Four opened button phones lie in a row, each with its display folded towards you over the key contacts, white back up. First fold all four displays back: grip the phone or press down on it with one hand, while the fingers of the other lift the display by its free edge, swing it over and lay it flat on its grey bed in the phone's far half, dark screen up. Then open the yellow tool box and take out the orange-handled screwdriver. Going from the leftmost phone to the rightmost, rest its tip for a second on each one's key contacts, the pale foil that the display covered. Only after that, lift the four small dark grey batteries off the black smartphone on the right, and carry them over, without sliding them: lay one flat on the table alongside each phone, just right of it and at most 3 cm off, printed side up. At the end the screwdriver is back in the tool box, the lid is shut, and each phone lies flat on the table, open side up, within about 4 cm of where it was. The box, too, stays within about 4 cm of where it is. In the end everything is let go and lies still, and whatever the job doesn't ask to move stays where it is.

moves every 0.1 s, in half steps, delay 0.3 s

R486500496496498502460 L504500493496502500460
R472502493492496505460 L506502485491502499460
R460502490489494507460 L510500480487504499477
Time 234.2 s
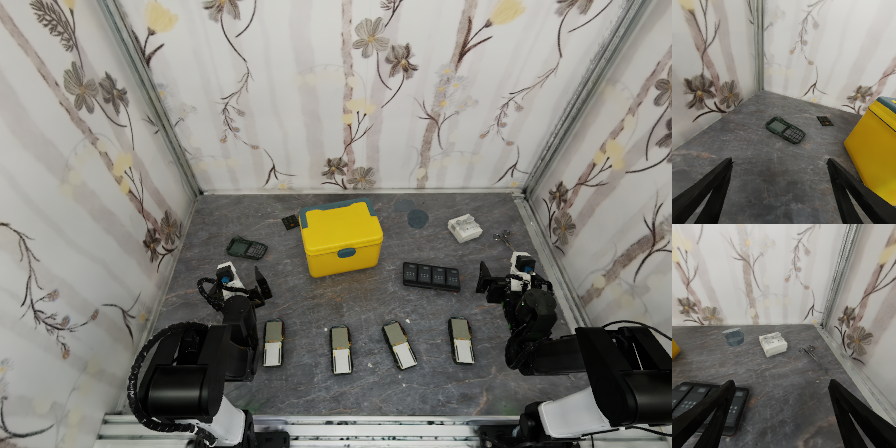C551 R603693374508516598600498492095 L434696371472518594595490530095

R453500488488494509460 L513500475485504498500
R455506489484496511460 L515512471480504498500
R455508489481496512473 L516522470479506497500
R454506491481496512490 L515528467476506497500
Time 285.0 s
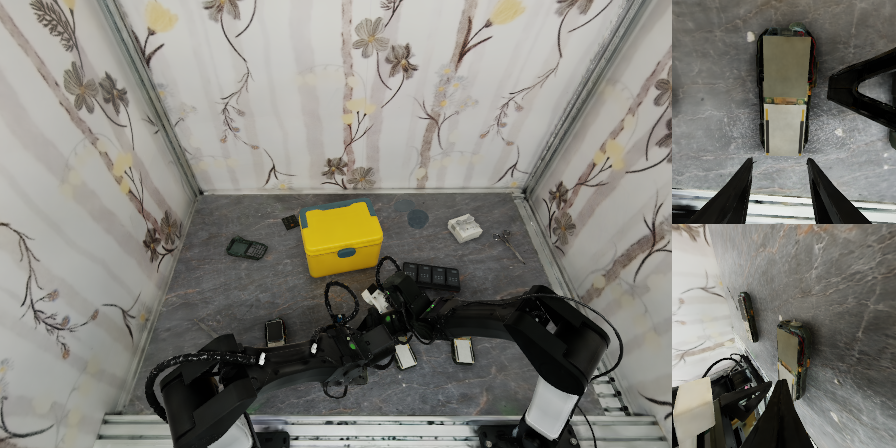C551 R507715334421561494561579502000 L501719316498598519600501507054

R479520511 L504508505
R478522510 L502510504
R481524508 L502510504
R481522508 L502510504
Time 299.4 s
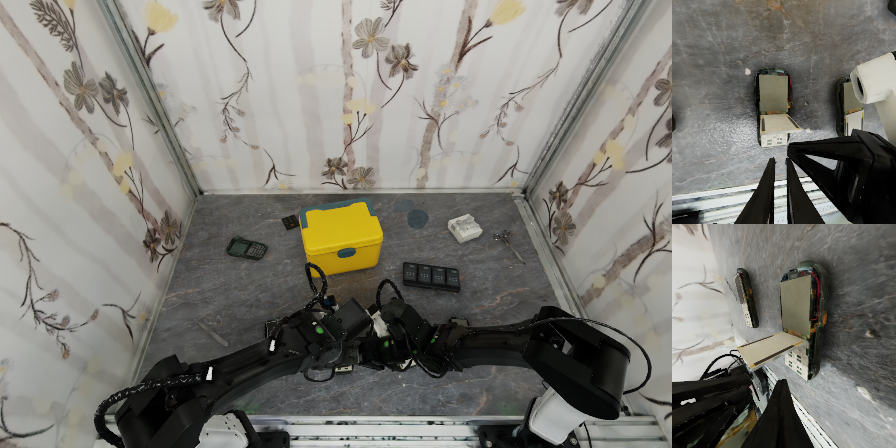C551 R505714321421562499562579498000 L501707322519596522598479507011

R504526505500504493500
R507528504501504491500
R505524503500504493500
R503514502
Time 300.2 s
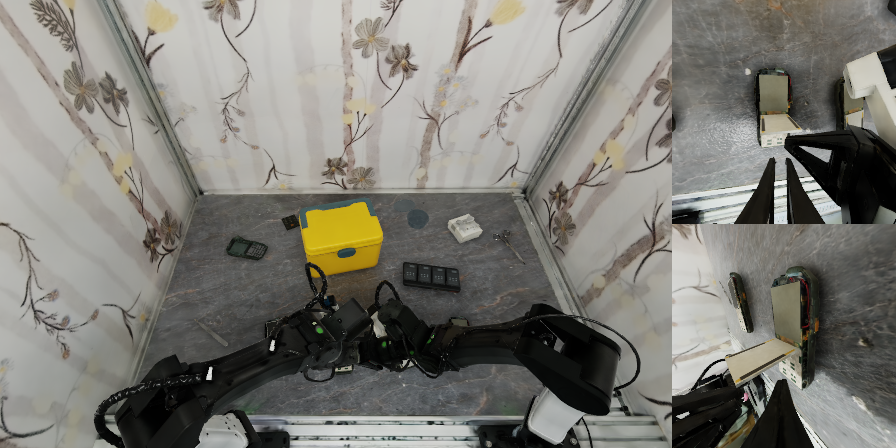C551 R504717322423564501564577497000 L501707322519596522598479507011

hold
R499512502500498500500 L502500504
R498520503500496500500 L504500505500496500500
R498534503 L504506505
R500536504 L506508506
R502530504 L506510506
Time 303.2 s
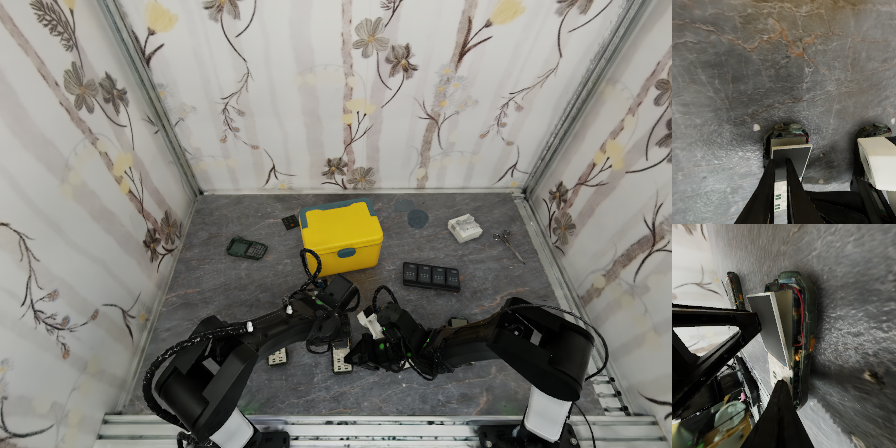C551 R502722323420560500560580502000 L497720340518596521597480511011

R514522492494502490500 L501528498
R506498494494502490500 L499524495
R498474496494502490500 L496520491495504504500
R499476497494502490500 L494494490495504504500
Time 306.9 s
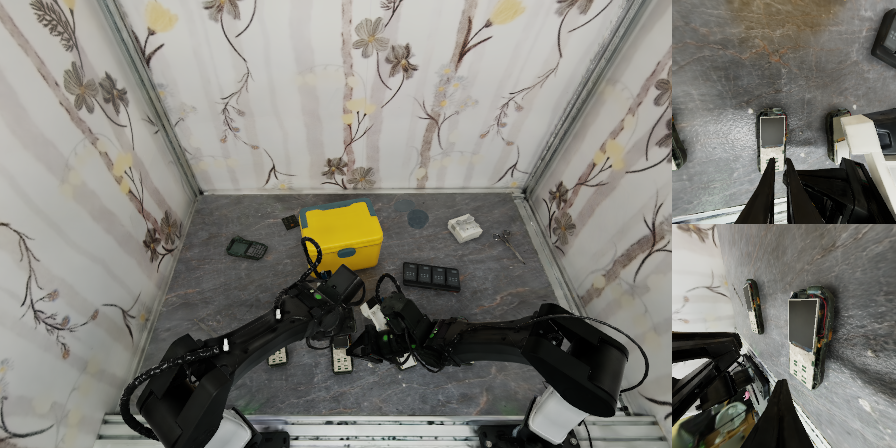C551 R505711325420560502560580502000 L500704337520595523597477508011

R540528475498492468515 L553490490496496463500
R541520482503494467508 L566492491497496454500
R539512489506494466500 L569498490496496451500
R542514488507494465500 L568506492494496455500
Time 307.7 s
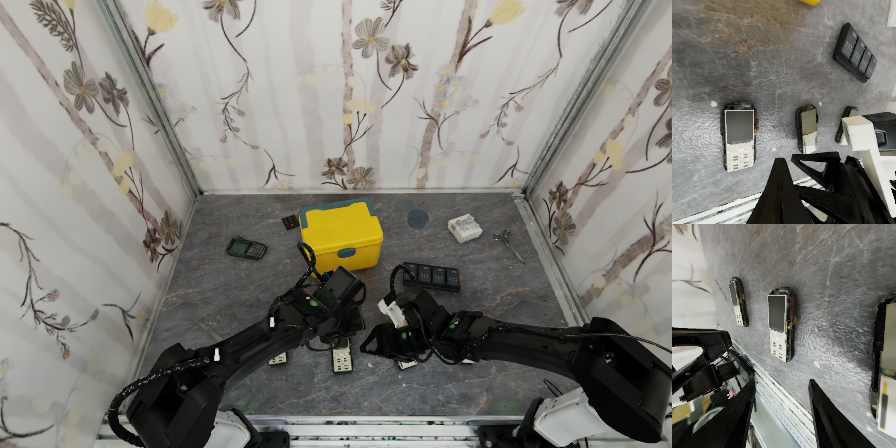C551 R517709324431572502572569508054 L510701336540588524589456514000

R558520485511494455500 L545508499500498461500
R562520486510494452500 L541508501502500462500
R564522487511494451500 L538512499503500464500
R568524487513494447500 L535516500502500466500
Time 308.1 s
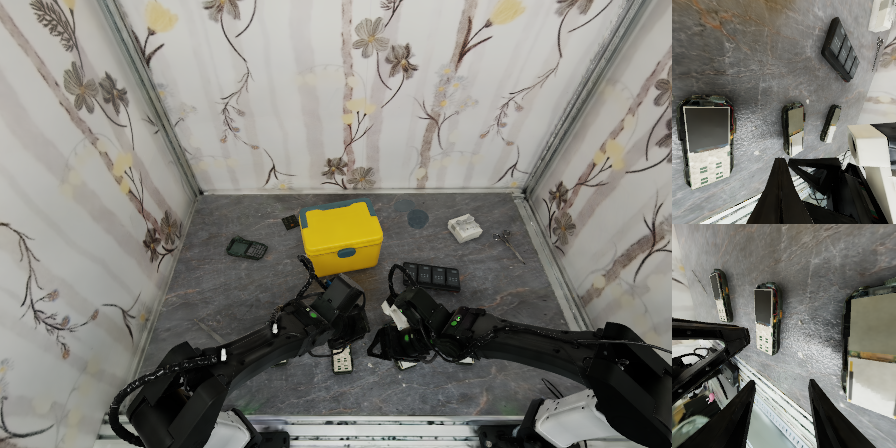C551 R522709323442581504581557514054 L515704336553581525580443518000

R571524486514492445500 L532518501501500468500
R574526489514492445500 L528522500500502469500
R572524492515494448500 L523520500499502474500
R565524492511496455500 L522514499500502477500
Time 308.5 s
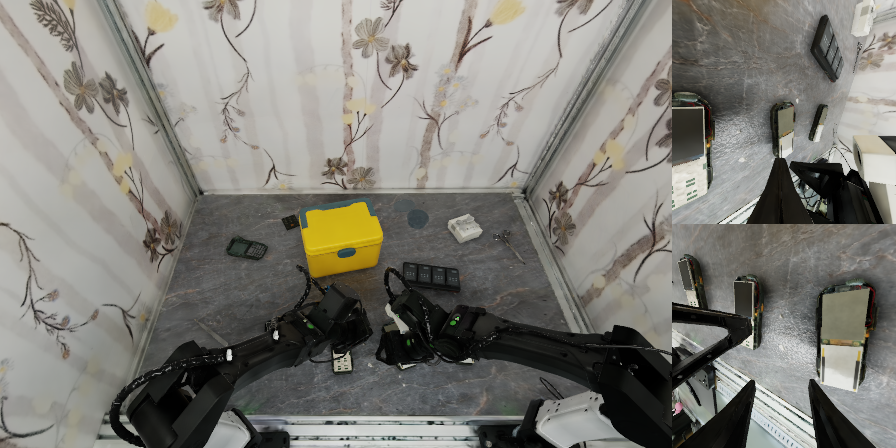C551 R528710321457590507589541521054 L519706335563573527571432519000

R558524493510496460500 L519510500501502479500
R551522496508498463500 L516510500501502482500
R547522495509498466500 L513514498500502484500
R544522496508498467500 L510516494500502484500
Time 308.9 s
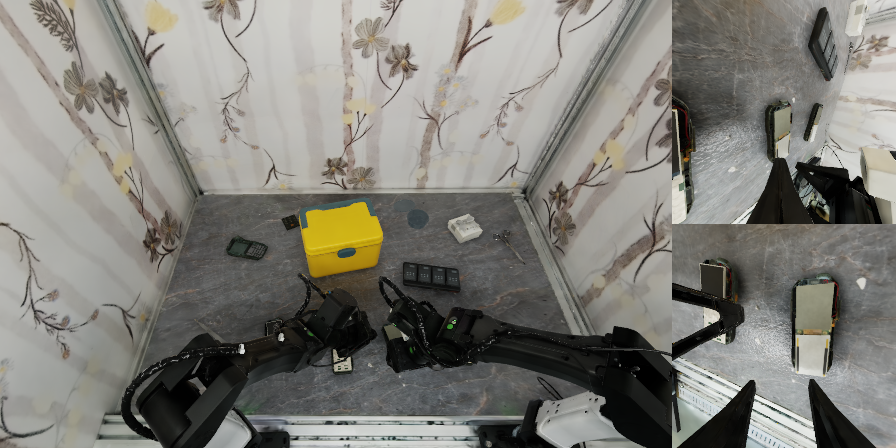C551 R535711320473595512593523527054 L522709335569567527564426520000

R540522496505500473500 L509514493498504487500
R540524496503500472500 L509516493499504486500
R541526494502498469500 L510516494500504484500
R539526493501498470500 L507518492499504486500
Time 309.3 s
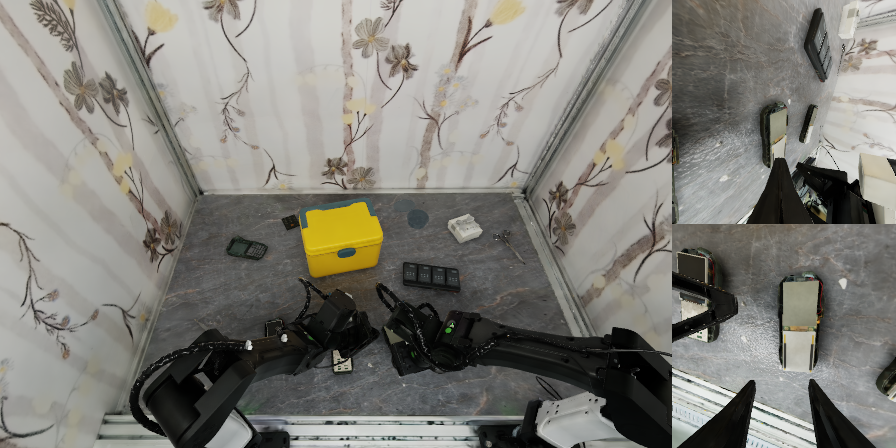C551 R538712320481597516594514530054 L523710336572563528560422520000

R535522493501500475500 L504514493497504489500
R531518495501502479500 L505504496499504490500
R526516495500502481500 L503504495500504493500
R526516495500502481500 L500508496499504495500
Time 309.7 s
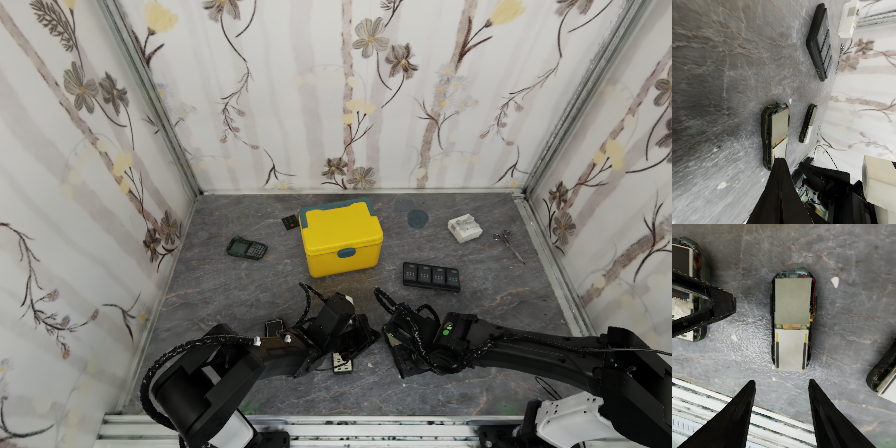C551 R540713320486597518595508531054 L524712336575560528556420521000

R526516495500502481500 L499510495
R522514494499502486500 L497510493
R515510498499502490500 L499506495
R508504498
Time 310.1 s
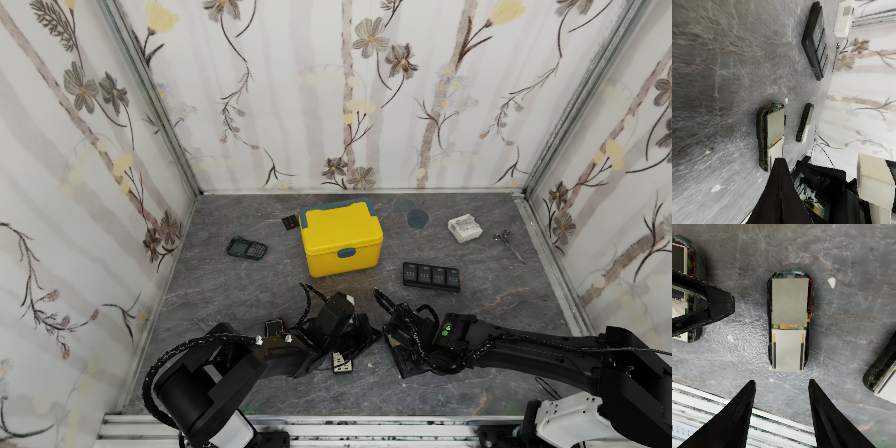C551 R541714320488598519595505532054 L525712336577558528554418520000

R503502499
hold
hold
hold
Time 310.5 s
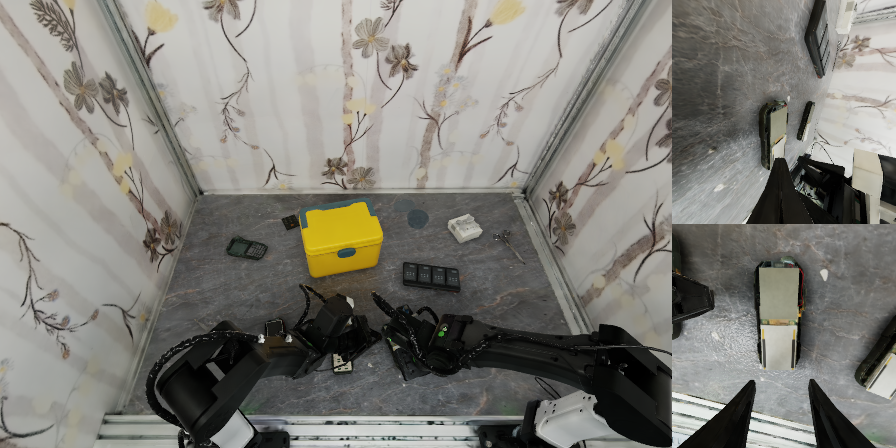C551 R543715320494598519595500532054 L525713335578557527553418520000

hold
R495508497 L511506504
R492514493 L527512509
R491524495 L540512515
R497528498 L548500522
R500526500 L542484523508498495500
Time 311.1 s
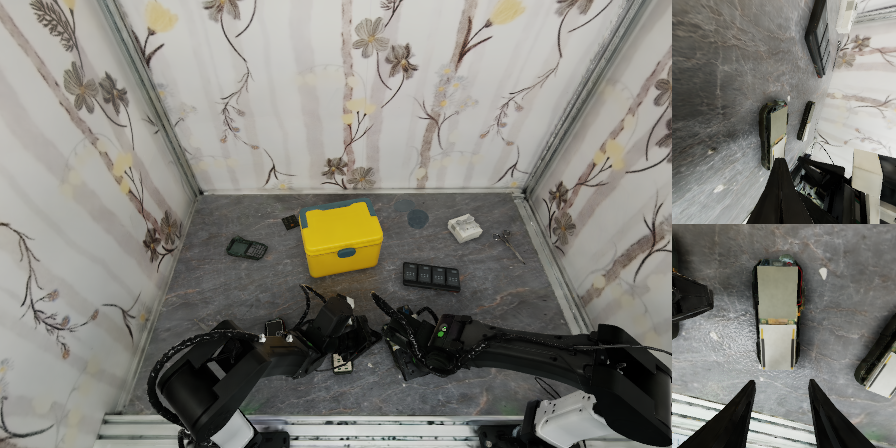C551 R543715319495598518595499531054 L525714335577558526554418521000

R505526499 L534486521508496495500
R505524499 L529494517508496495500
R505524499 L527500516507496497500
R505520499 L524496514507498497500
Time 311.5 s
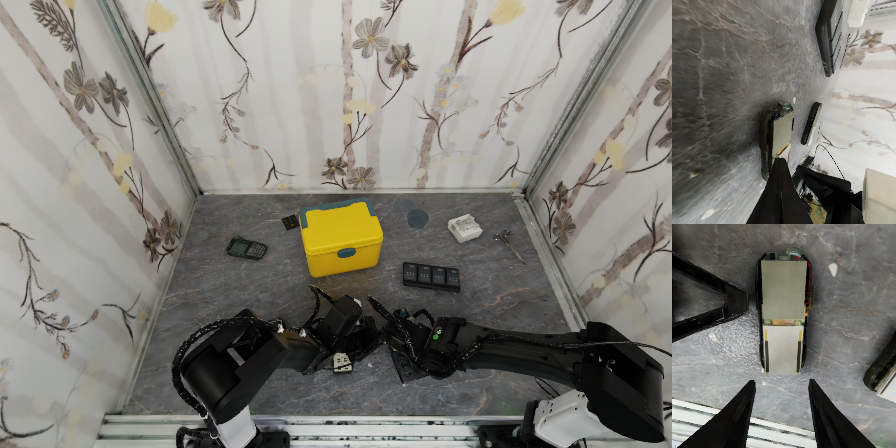C551 R542718319494598518595499532054 L529717336577559524555419521000

R508518498 L521492515507498497500
R508516498 L521492515508498495500
R509516496 L521496512505498496500
R509516496 L517498510
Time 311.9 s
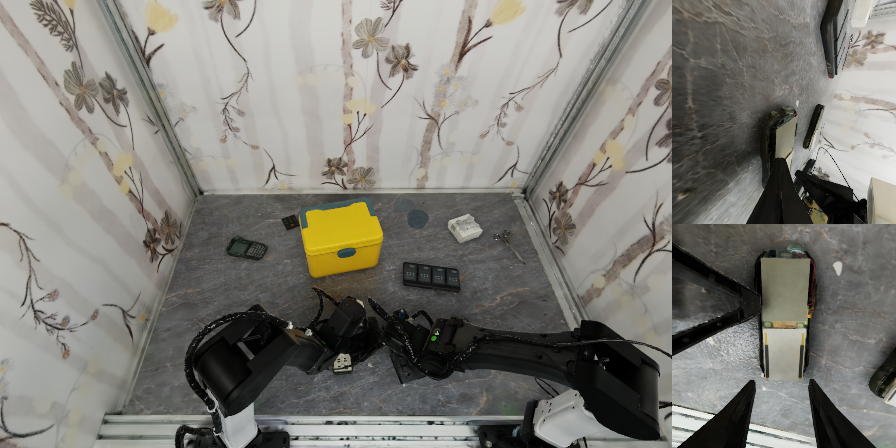C551 R541720319494598519595500531054 L531720336577559525555419522000

R509518496 L517496510505498496500
R511516497 L517490510507498497500
R511514497 L515488509507498497500
R511512497 L514488508
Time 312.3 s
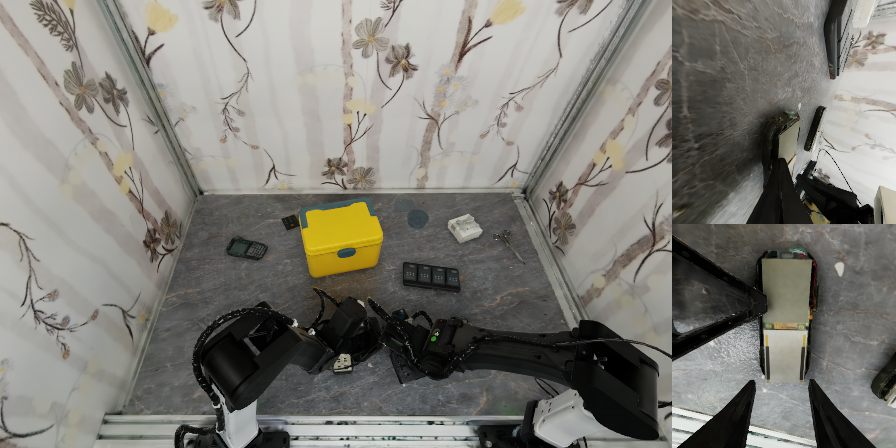C551 R541720320494598519595500531054 L532721337577559525555419522000

R511512497 L512488507
R511512497 L512490507
R509510496 L512490507
R505506499 L510490506
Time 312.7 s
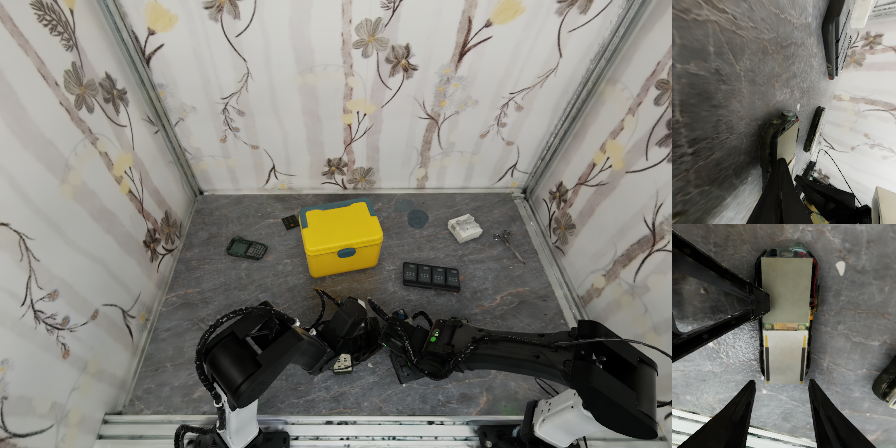C551 R541721319494598519595500531054 L532721337577558525554419521000

L508492507
L502496504
hold
hold
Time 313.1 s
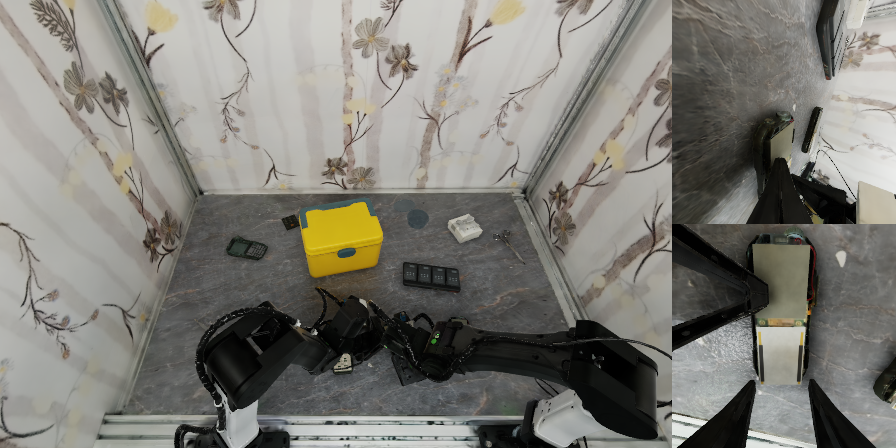C551 R542722319495598518595499531054 L533720338578557527554418520000

R500500500498500499495
R498500499498500499495
R498500499500500500495
R498498499500500500495
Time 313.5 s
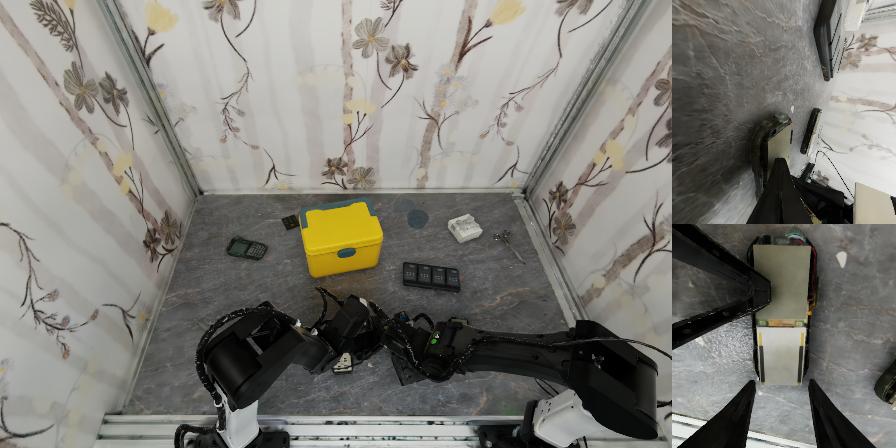C551 R542722319494598518595499531053 L534720338577557527553418520000

R498498499500500500495
R500498500500500500495
R499498502500500500495
R499498502500500500495
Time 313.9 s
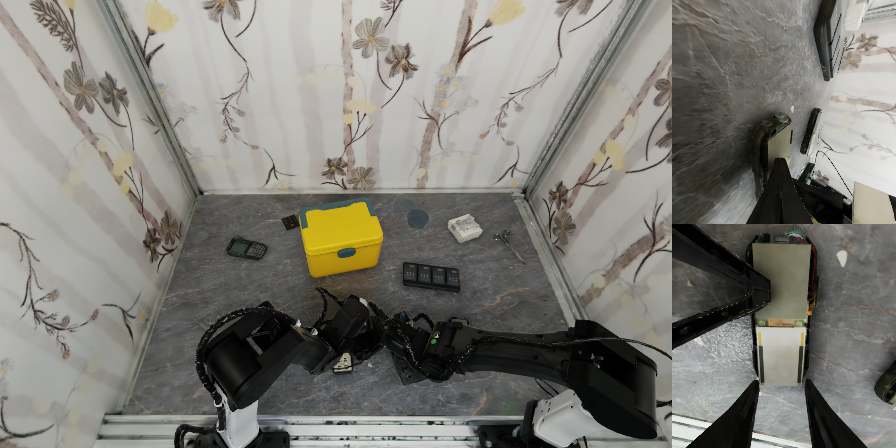C551 R542722319495598518595499531045 L534720338578557527553418520000

R497498501499500502495
R497498501499500502495
R497498501499500502495
R497498501499500502495
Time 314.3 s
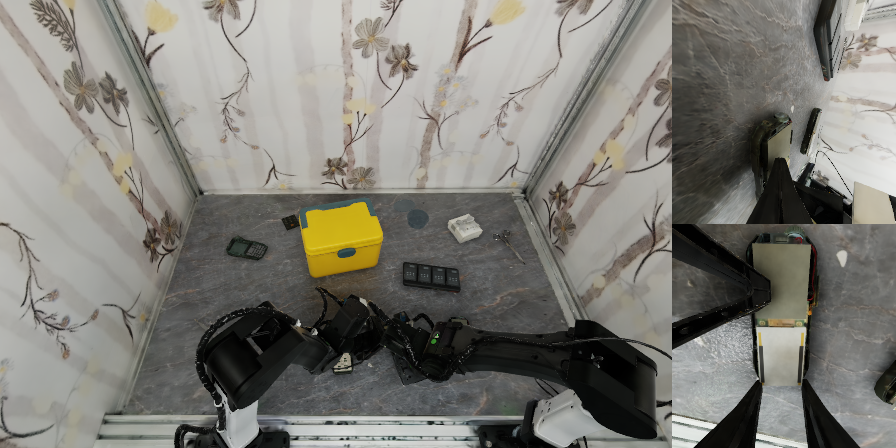C551 R542722319495598518595499531040 L534720338578557527553418520000

R497498501499500502509
R497498501
R497498501
R497498501
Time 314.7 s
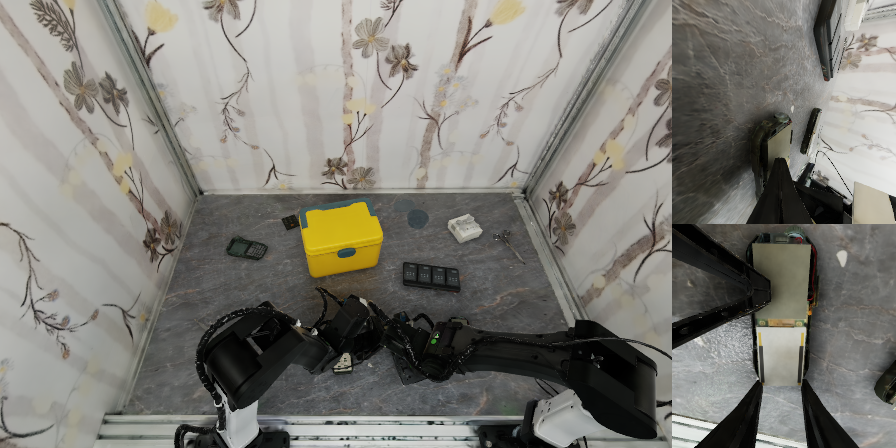C551 R542722319495598518595499531039 L534720338578557527553418520000

hold
hold
hold
L500510500500500500508
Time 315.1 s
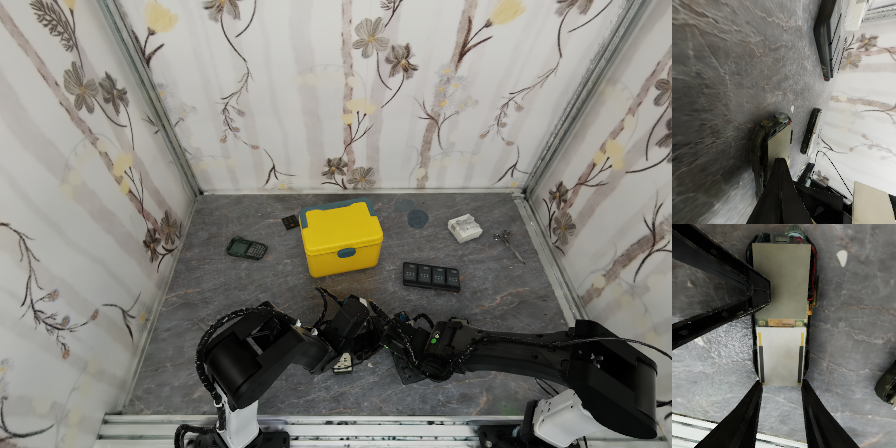C551 R542722319494598518595500531039 L534720338578557527553418520000

L498522499
L497530498
L493534496
L491526495
L486526492
L486526489494500506500
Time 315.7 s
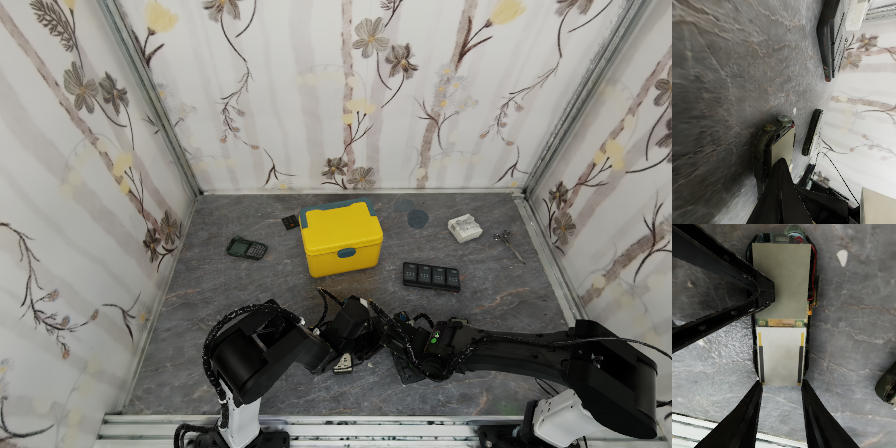C551 R542722319494598518595500531039 L534722339578556528552417519000

L484526488494500506500
R498498499 L484526488494500506500
L483526490494500506500
R497496501 L483526490493500508500
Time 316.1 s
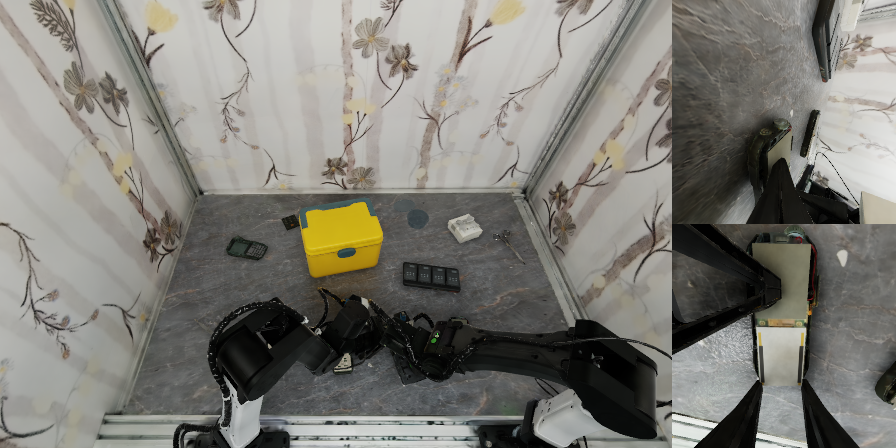C551 R542722319494598518595500531039 L535722339579554529551416518000

R499494502 L486526489493500508500
R499490502 L487526487493500508500
R499486502 L487526487493500508500
R497478505 L487524490492500509500
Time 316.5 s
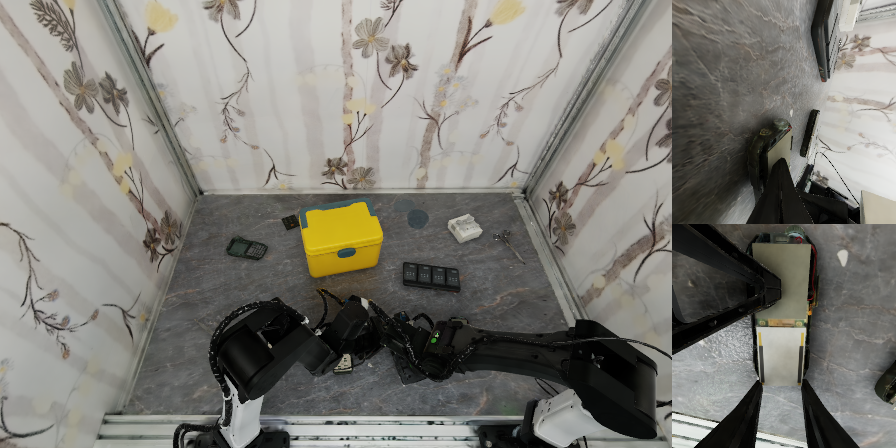C551 R542722319494598517595500531039 L535722339580553529550415517000

R496472507 L487524490492500509500
R496466511 L489522491492500509500
R496462514 L489522491493500508500
R494456522 L491520492493500508500
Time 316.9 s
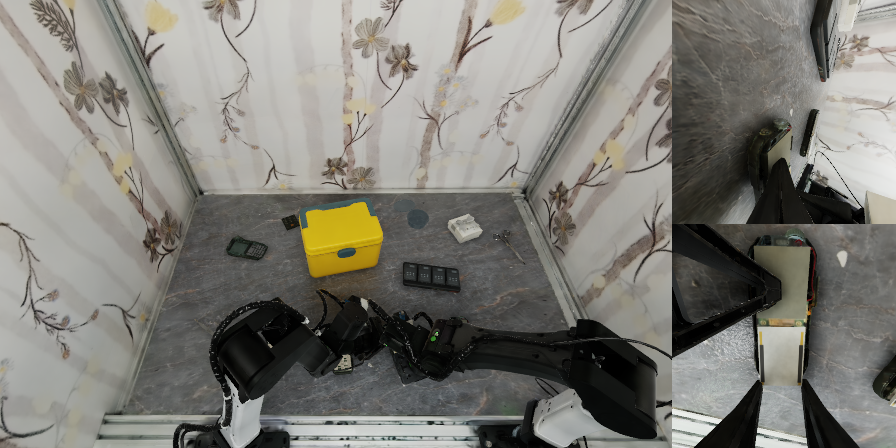C551 R542721319495599516595500531039 L535722339580553529550415517000

R493454528 L491520492493500508500
R490456536 L491520492493500508500
R487458541506500501500 L491520492493500508500
R486466547506500501500 L491520492493500508500
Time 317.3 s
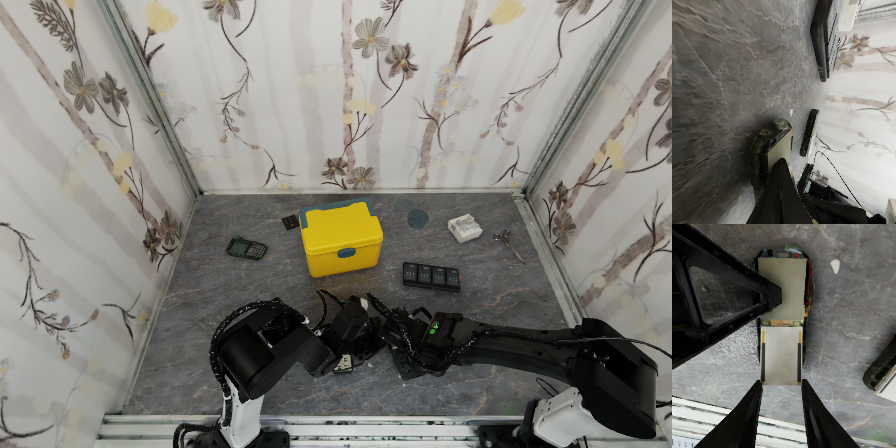C551 R542717320496599514595499531040 L535722339580553529550415517000

R485474549506500501500 L491520492493500508500
R488486539507498500500 L491520492493500508500
R487494537507498500500 L491520492493500508500
R487498537507498500500 L491520492493500508500
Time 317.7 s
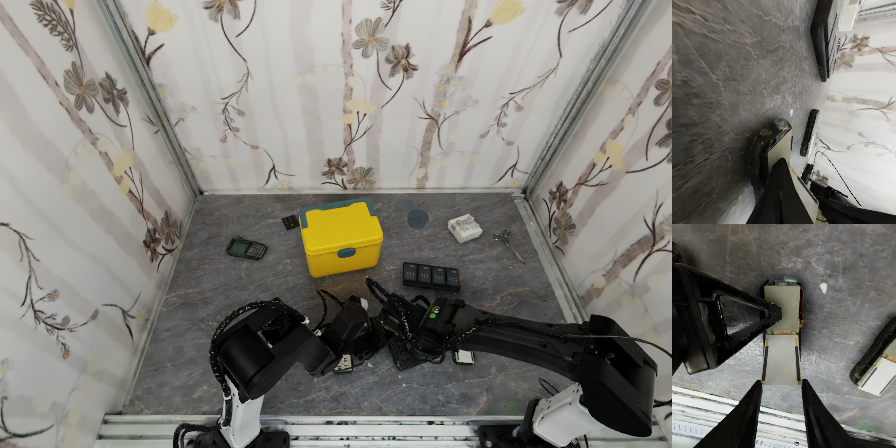C551 R540711324495599513595500531040 L535722339580553529550415517000

R487500537507500500500 L491520492493500508500
R489502533506500501500 L491520492493500508500
R488506532506500501500 L491520492493500508500
R488508535506500501500 L491520492493500508500
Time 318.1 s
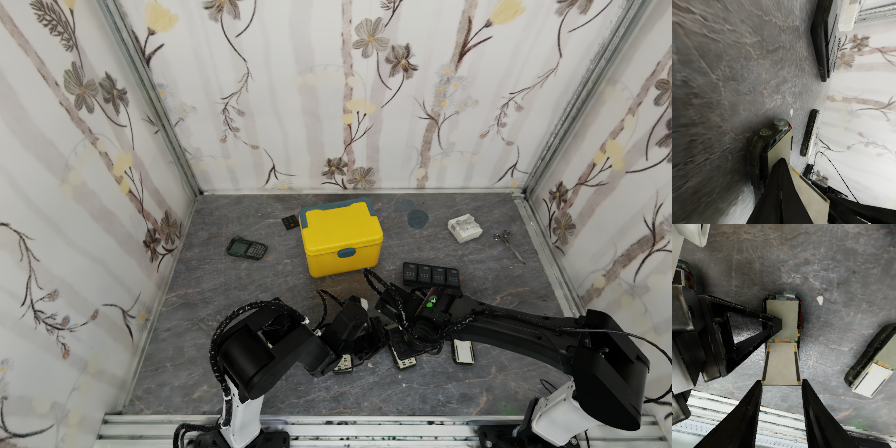C551 R539709327496599512595500531040 L535722339580553529550415517000

R488510535 L491520492493500508500
R491510527 L491518492494500506500
R492512521 L491520492493500508500
R494512515 L491520492493500508500
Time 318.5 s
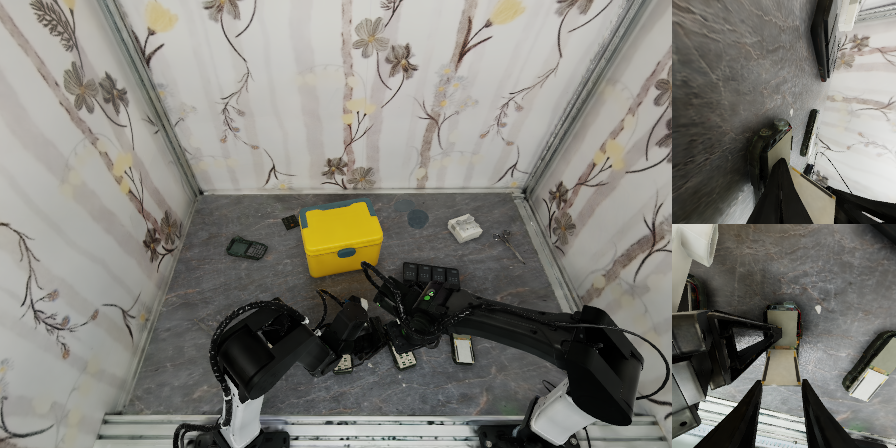C551 R538709330495599512595501531040 L535722339580553529550415517000

R495512513 L491518492493500508500
R496512511 L491518492493500508500
R496512511 L491520492493500508500
R496512511 L491520492496500507500
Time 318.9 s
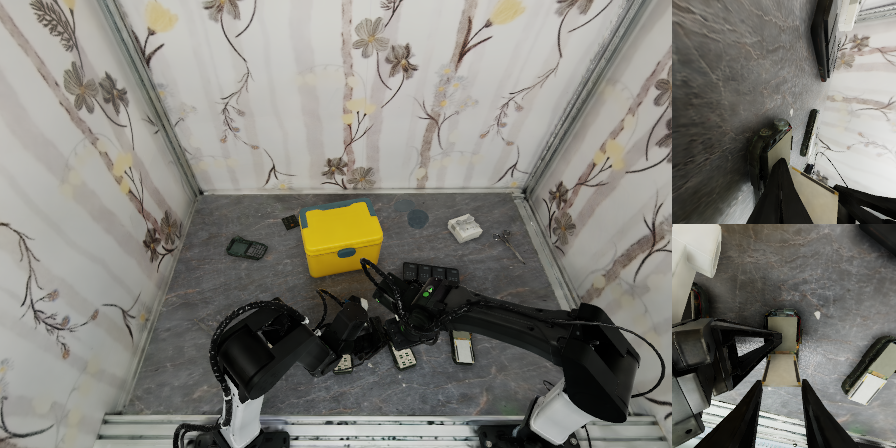C551 R538708332495599513595501531040 L535722339580553529550415517000

R496512507 L491520492496500507500
R498510503 L491520492496500507500
R500510500 L491520492493500508500
R502510497 L491518492494500506500
R501508494 L491518492494500506500
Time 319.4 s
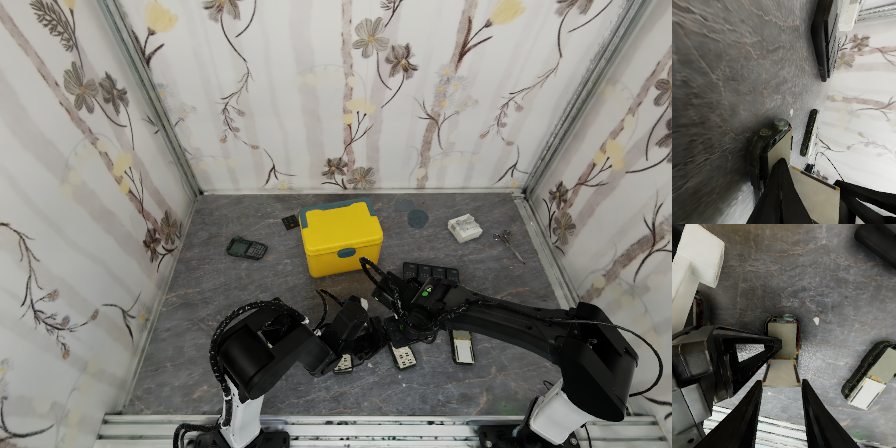C551 R537709333495599515595500531040 L535722339580553529550415517000

R502508492 L491518492496500507500
R505508491 L491520492495500509500
R505508491 L491518492496500507500
R506506490495500497500 L491520492493500508500
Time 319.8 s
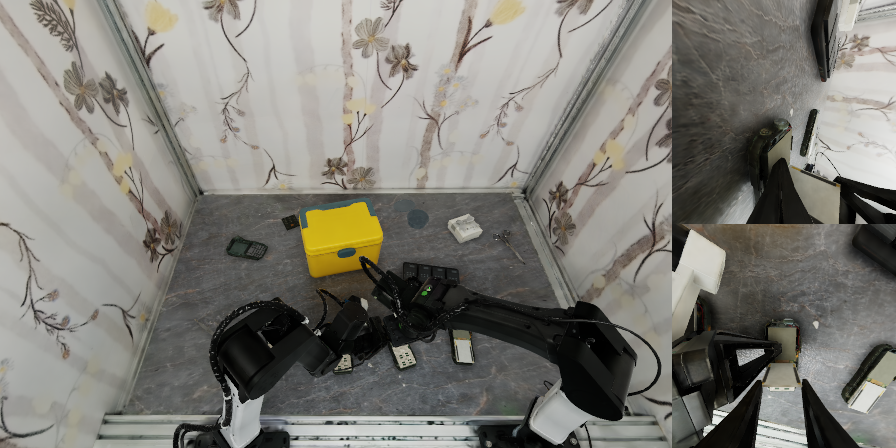C551 R537709335494598517595500531040 L535722339580553529550415517000

R507506488495500497500 L492520490494500506500
R507506488495500497514 L489520491494500506490
R507506488495500497511 L489522491496500507500
R508482491497500498505 L489522491495500509500
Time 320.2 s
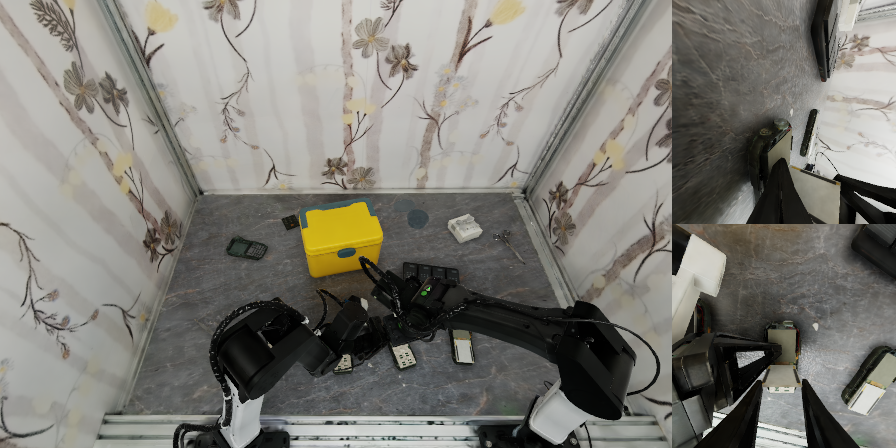C551 R537709335494598517595500531040 L535722339580553529550415517000

R506450494 L489522491496500507500
R510438499 L496498495494500506500
R512430503 L500476500494500506500
R515440502 L500474500493500508500
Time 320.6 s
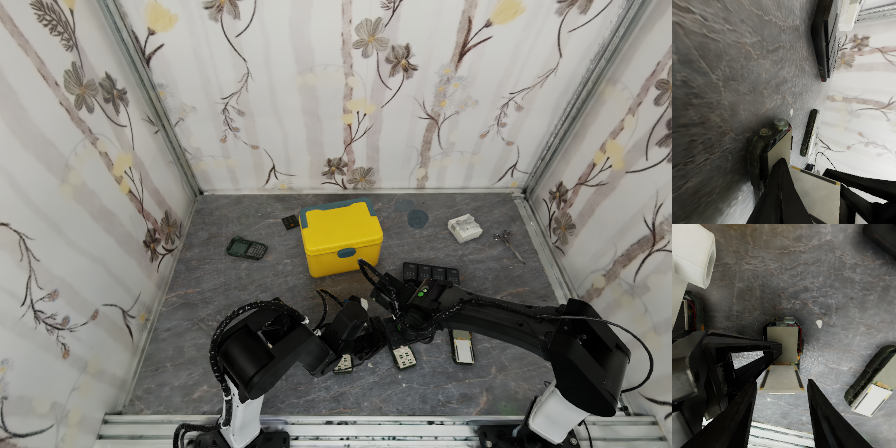C551 R537711334496599514595500531051 L535722339580553529550415517000

R524448495 L502476501
R532456493503502507500 L504476505
R533464484504502509500 L508476507505500496500
R532474475502502508500 L508476507506500494500
